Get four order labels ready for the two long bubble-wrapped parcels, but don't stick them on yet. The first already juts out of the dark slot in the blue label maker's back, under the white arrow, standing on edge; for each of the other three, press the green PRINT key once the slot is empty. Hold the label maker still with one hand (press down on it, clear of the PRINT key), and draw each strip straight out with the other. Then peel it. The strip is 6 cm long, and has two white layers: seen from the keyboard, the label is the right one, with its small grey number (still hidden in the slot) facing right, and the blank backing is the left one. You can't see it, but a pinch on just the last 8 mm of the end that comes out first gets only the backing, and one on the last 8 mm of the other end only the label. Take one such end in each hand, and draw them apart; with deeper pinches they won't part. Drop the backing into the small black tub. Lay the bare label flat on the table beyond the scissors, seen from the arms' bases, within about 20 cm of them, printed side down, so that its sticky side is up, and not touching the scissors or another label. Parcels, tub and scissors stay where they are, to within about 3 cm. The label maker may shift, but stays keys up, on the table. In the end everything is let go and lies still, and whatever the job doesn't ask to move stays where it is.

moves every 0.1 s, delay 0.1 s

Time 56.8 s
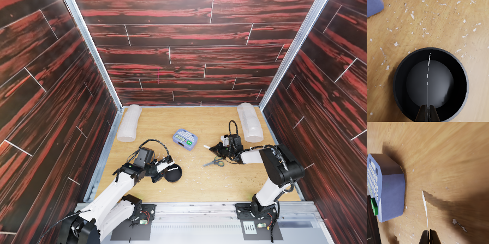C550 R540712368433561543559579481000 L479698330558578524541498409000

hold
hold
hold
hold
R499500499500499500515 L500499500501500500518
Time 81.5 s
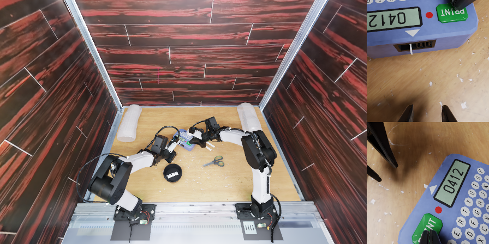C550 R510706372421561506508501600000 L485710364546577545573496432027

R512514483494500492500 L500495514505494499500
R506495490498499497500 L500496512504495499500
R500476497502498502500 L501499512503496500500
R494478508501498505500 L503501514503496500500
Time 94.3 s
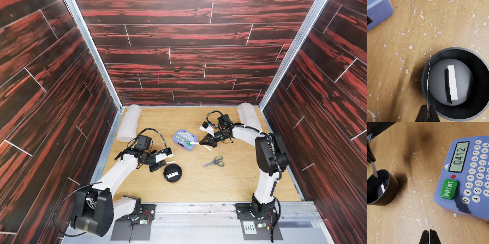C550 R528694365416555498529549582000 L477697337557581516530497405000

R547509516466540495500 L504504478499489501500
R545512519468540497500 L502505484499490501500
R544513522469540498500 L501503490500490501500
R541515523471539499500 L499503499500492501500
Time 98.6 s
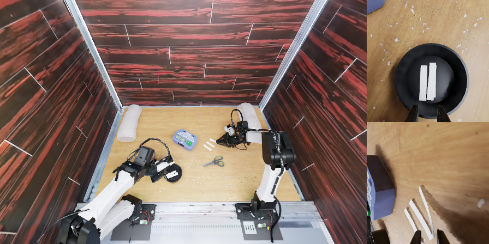C550 R554713380426564522565576497014 L478698329554581522541498409017

R510499497
R515497495
R518496492
R509490489505492499500
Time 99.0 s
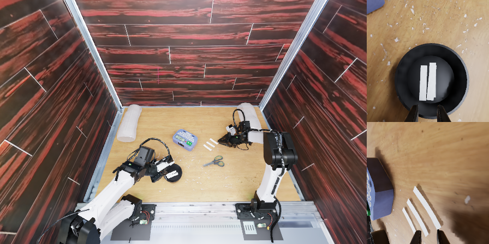C550 R558712380427564524565576496014 L478698329554581522541498409017

R499485488510486498500
R484476488520475495500
R474468489529467493500
R464464492535461492500
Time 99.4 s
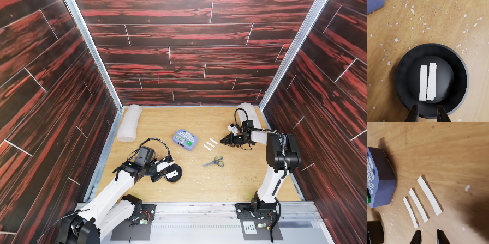C550 R557707377426564521568572518014 L478698329554581522541498409017

R460464493537460493500
R457471493535462494486
R455478492532465494486
R448483492531467495500 L502500506500498499510
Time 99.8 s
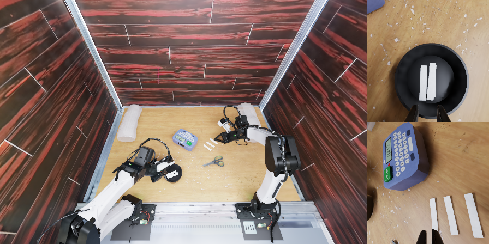C550 R546699375424563516558555560002 L478698329554581522541498409017

R443485494532468495500 L503499512500497499510
R440487498533469496500 L506498526501493498506
R439490503534471497500 L508496538503490497500
R443497506531475497500 L510495548504487496500
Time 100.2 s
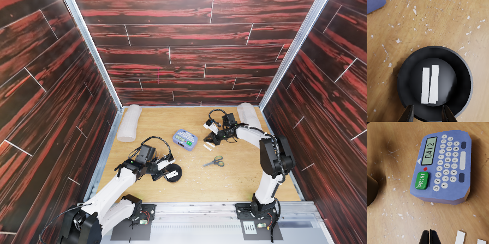C550 R526693370421560507529527592000 L479699333554582521543495410027

R447508507527479497500 L510494555506484496500
R459518508520484497500 L508494555507483496500
R467521508515489497500 L507496553507483496500
R480523510510494498500 L505501546507484497500
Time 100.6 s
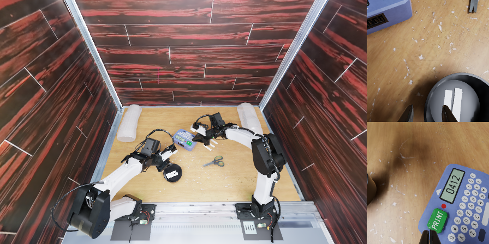C550 R512695369420560504510506599000 L482700347553580529554495416027

R488524510507497498500 L504504541506484497500
R494527509504499499500 L504507538506484497500
R497532507 L504508538507484497500
R504546498496501494500 L504509537507485497500
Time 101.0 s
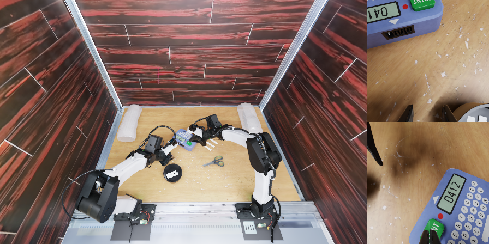C550 R509698371419559506508500600000 L482703355550579536564495423027

R511557492491502489500 L504510535507485497500
R516560488488503485500 L503510532506486497500
R518559486487503483500 L503509529506487498500
R517552486488503485500 L501506523506490498500
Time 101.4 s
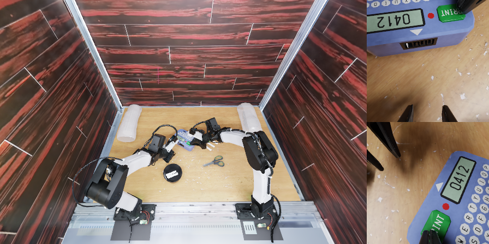C550 R511706369422562505508503600000 L483708363546577543572496431027

R516550486488503485500 L501502519506492498500
R513532489492502489500 L500499514505494499500
R510514492496501493500 L499499510504495499500
R504495499500500498500 L500500508503496500500
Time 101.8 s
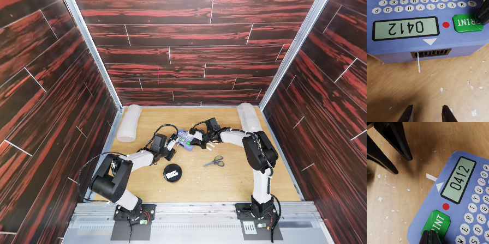C550 R511706369422562505508502600000 L484709367545575548576496435027

R497476506503499503500 L501501509503497500500
R490483518502498504500 L503504511502497500500
R481486531503497507500 L504504514502497500500
R475498539502495509500 L506503516503497500500
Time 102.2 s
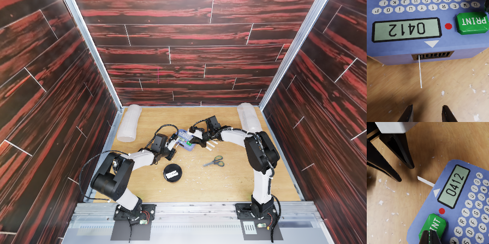C550 R509700372420560507507499600000 L484710368544576548576496435027

R475520539497494507500 L506502517503498500500
R480530531495493505500 L505502515503498500500
R485526523496494504500 L504501513503498500500
R492516510496495503500 L502500509503498500500
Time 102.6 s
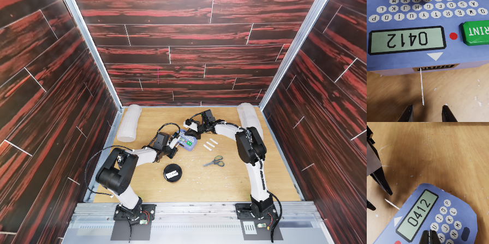C550 R501703386415553504503497600000 L486712372544576548576496436027

R495510503497496502500 L501500507503497500500
R497509499497497501500 L500499506503497500500
R499512499497498500500 L499500506503497500500
R499514499496499499500 L499500505502498500500
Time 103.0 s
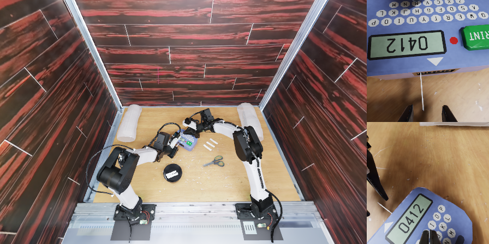C550 R500702387414551503501497600000 L487711372545575549576496436027

R499514499496499499500 L499501505502498501500
R500513499497499499500 L498501504
R500509499 L499501503
R500503500
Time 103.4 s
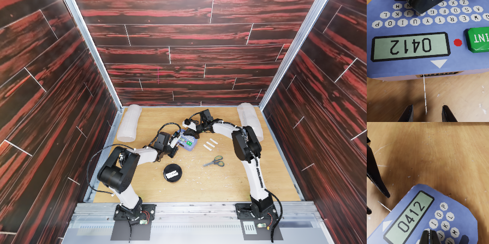C550 R500705387415552501500500600000 L487712373543575550577498437027

hold
R500498501
hold
hold
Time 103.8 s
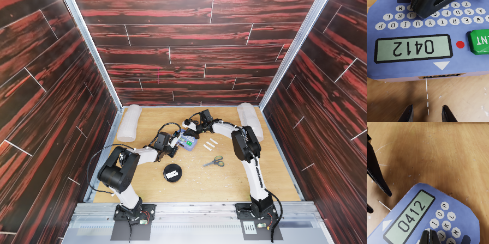C550 R500705387414552500500500600000 L486711374543574551578498437027

hold
R500504501 L500500499500500500472
R500509501 L500500499500500500472
R508530496495502494500 L500500499500500500490
R515549492490504489500
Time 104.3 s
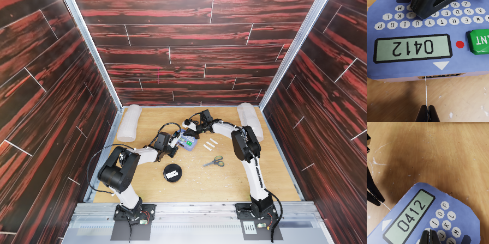C550 R500706387415552500500500600000 L486711374543574551578499437000

R522562488487506484500
R528577483483508478500
R527575484484508478500 L499500498
R527574484484508478500 L497501496
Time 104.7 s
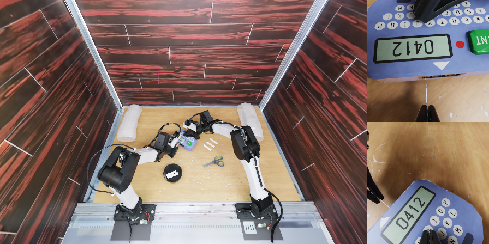C550 R500707387414551499499501600000 L486711374543574551578499437000

R527574484484508478500 L494502491
R527574484484508478500 L492503487
R527574484484508478500 L488504481
R527574484484508478500 L486504476
R527574484484508478500 L484505473
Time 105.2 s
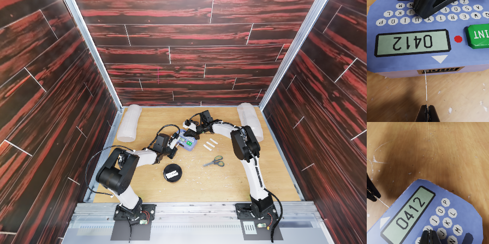C550 R500707387414551499499501600000 L485711372543573553578499437000

R527574484484508478500 L483505473
R527574484484508478500 L484502476
R527574484484508478500 L484500478
R521557489488506484500 L486493480
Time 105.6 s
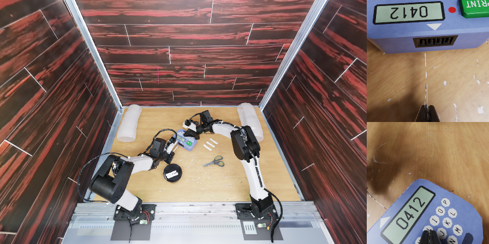C550 R500707387414551499499501600000 L481712364543574552578499438000

R515540494493504490500 L487487481
R506516497497502495500 L490485483498507500500
R498493501502500500500 L492487485497513501500
R494482494 L494489486496525502500
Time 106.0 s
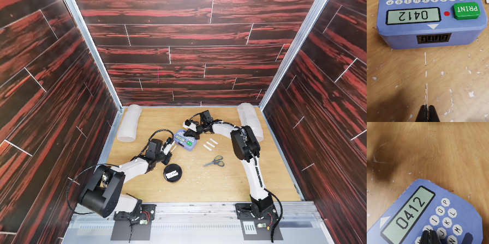C550 R500707387414551499499501600000 L478707361545572553577499437000

R490472488 L498486487497535502500
R492470476501499500540 L502482488499542501500
R493468464502497501540 L505487483498547500500
R497473453502492502529 L506494478496542500500
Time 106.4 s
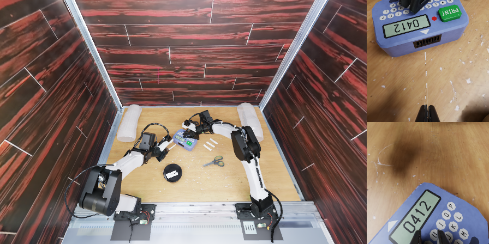C550 R499705383414552497498503600027 L477701363555573540558501419000

R499479450503489504505 L506497476495536499500
R500486449503485506500 L505498476496525498500
R501491447503483507500 L504498480496516497500
R497491454503485507500 L502499483496509497500
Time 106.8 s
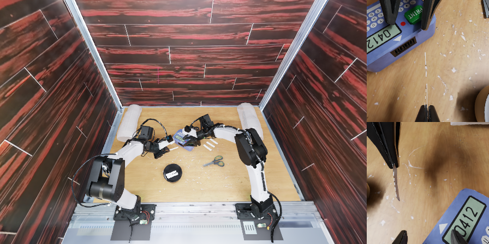C550 R500703367414549486486504599043 L480700361563575520530500405000

R494489460503487506500 L502498488497505497500
R489486471503491505500 L501498492497504497500
R485485480504494504500 L501498493497503497500
R483485486503497503500 L501498494497502498500
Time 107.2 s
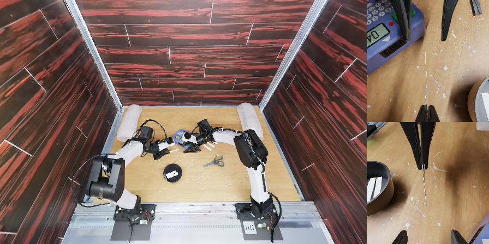C550 R498704358415547477476504597043 L480700359565574517526498404000

R482486489503499502500 L501498496
R484487493503500502500 L500499498
R487489495
R492490498
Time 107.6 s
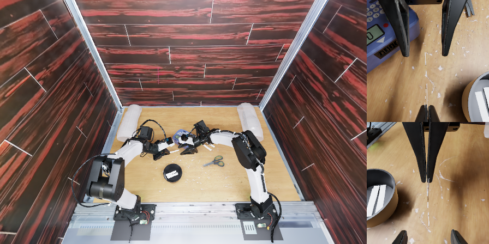C550 R494703355414545475473502596043 L480699357566574514525496403000

R496491499
R497492500
R498493499
R498493499
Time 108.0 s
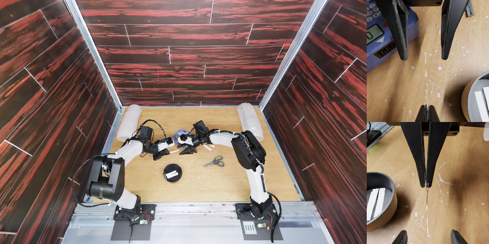C550 R493702355414545476474502596043 L480699357566574514525496403000

R498493499
R498493499
R499493499
R500494499
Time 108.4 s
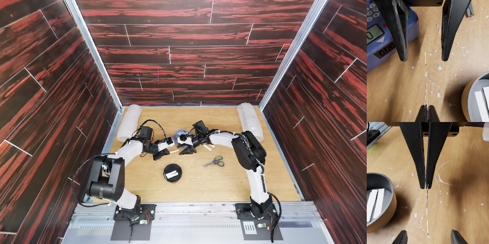C550 R492702355414545477474501597043 L480699357566574514525496403000

R501497500
hold
hold
hold
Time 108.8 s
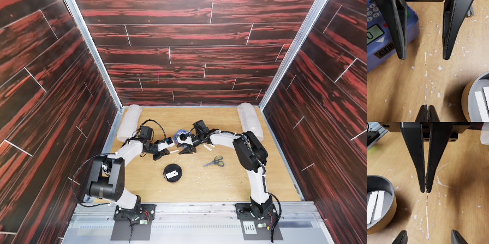C550 R492700355414545478475499597043 L480699357566574514525496403000

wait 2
R500501500499500500460
R500501500499500500460
R500501500499500500478
hold
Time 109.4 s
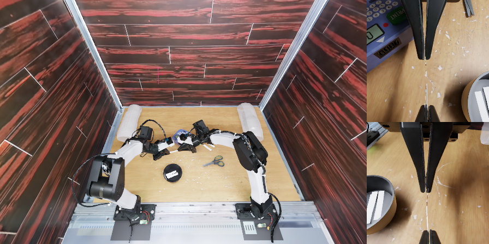C550 R492700355414545478475499597000 L480699357566574514525496403000

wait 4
R505500502500500499500 L497500499500500502500
R509499504 L494500498500500503500
R513498506500499498500 L491500496499500505500
R517497508500500497500 L488501493498500506500
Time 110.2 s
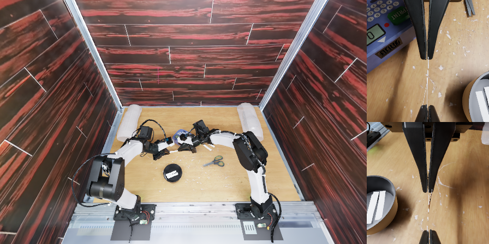C550 R492700354414545476473500596000 L480699358566574515525497403000

R520497511500501496500 L486501491498499507500
R523499512500501495500 L483504489497499508500
R524500512499502495500 L481505488496498509500
R525502513499503495500 L479507488495497510500
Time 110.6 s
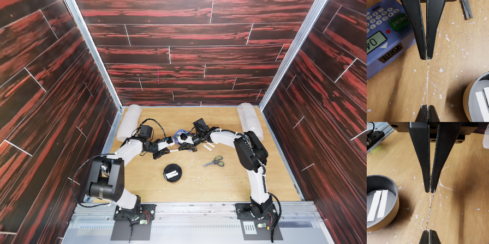C550 R493697355415545475470497595000 L481696358567572515522500402000

R527504514498504494500 L478510487494496511500
R528505515497505494500 L476511486493496512500
R530505517497506493500 L474512486493495513500
R532506518497507493500 L472513485493495514500
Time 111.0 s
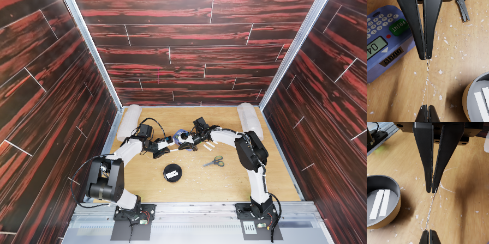C550 R494696355415545473468495595000 L481695358568572514520501402000

R533508518496507492500 L470515484492494515500
R535509519496508491500 L469516484491494516500
R530507518497507493500 L475514485492495513500
R511502504500501496500 L490506487496499507500
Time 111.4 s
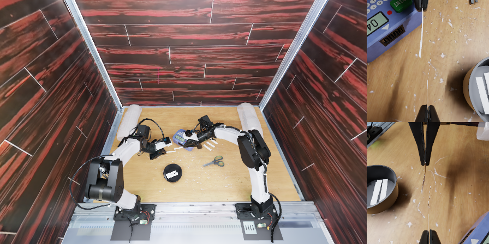C550 R502698360415548478475500597000 L474698357559579514526498403000

R499499496501498498500 L496502490498501504500
R498498497 L498500491
R498497500 L499499491
R499497500 L500499493
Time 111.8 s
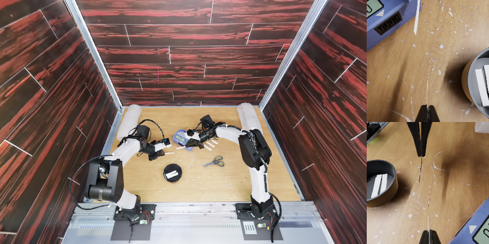C550 R504698360416550478475502597000 L473700355556582513526497404000

R499497500 L501500495
L500502496
L500502497
L500502498
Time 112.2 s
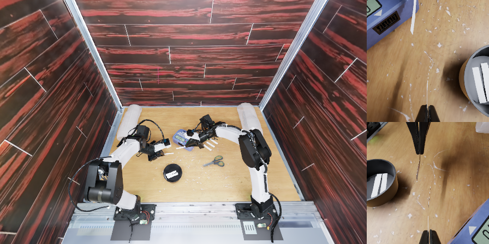C550 R504698360417551478475501597000 L472699354555582512526497403000

R499498501 L501502498
hold
hold
hold
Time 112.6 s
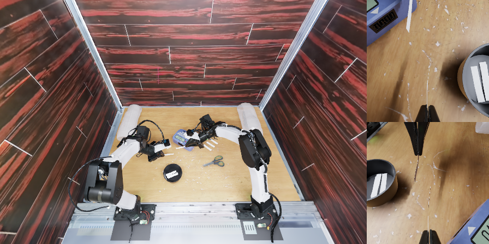C550 R503698360417551478475500597000 L472700354555583511526496403000

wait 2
R508499501496505499500 L501498497500499499500
R516498503492509497500 L502497492500498499500
R535496505483520494500 L505496483501496499500
R550494509475529492500 L507494476501494499500
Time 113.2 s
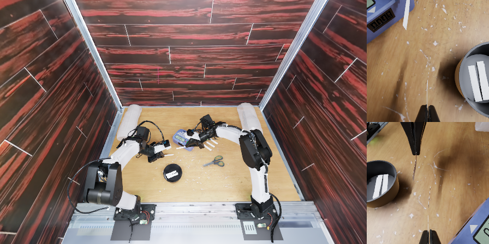C550 R506697360417551479480507598000 L473699351555582512526496404000

R565494513467539491500 L508494473500493499500
R569495517462543491500 L507495475500492499500
R566500517460544493500 L507498476499491499500
R561506516460543495500 L506501476499490499500
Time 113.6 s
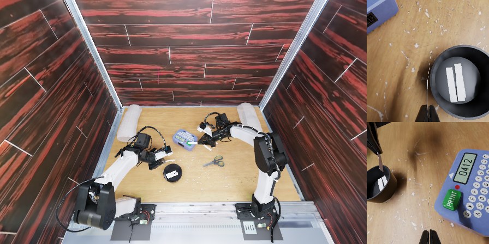C550 R524693365416554495516533593000 L475697341556582515529498404000

R556513516460541496500 L506502477499490499500
R552517518461539498500 L506503478499489499500
R550520523462539500500 L504503483499490499500
R550524526462540501500 L503503489499491500500
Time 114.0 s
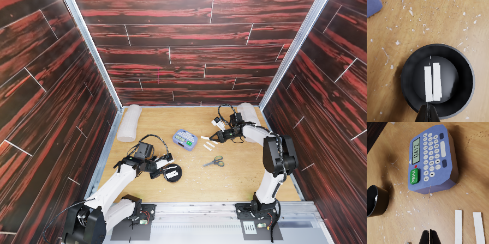C550 R543693374420559512554562557000 L478698330555581518534497406000

R546529527464539503500 L501501498500492500500
R543534529466537504500 L500501503500494500500
R534534526474529503500 L499501506500495500500
R528532524481523503500 L500500507500496500500
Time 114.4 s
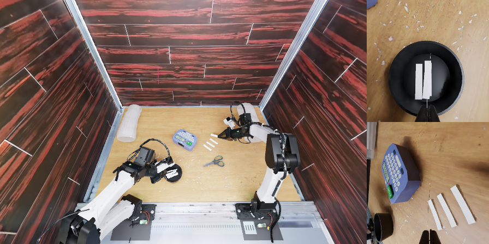C550 R556700382424562520565575511000 L478699328554582520538497408000

R517531518489514502500 L500500506
R511532512494508501500 L500499506
R506531508498504500500 L501499506
R504529505499503500500 L501499504
